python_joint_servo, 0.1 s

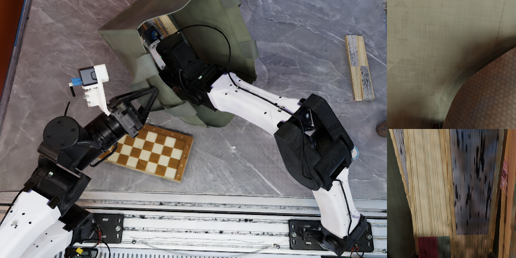R joints 48 128 95 -8 1 4, 410 136 84, 53 55 -65, 69 -72 -4, 50. L joints -26 43 22 19 18 -50, 256 119 252, 72 -70 -2, -43 -47 77, 18. Camera -2 22 817, 31 2 -95, 3 -100 -1
right.servo_j([0.836, 2.226, 1.664, -0.144, 0.010, 0.064])
right.gripper.move(0.050)
left.servo_j([-0.450, 0.759, 0.390, 0.337, 0.320, -0.874])
left.gripper.move(0.018)

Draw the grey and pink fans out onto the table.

right.servo_j([0.833, 2.171, 1.654, -0.187, 0.008, 0.062])
right.gripper.move(0.007)
left.gripper.move(0.000)
